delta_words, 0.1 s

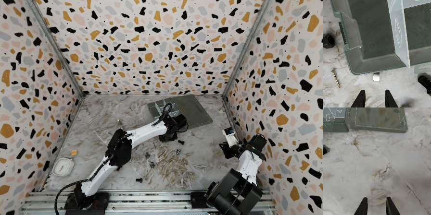R 346 760 382, -25 69 68, 94 0 35, 25. L 38 821 450, -4 97 25, 99 0 16, 25. Camera 883, 1 76 65, 100 -1 0

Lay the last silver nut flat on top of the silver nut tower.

R right 0 tipaway 0 open 1 L right 1 down 16 away 2 cw 1 close 1
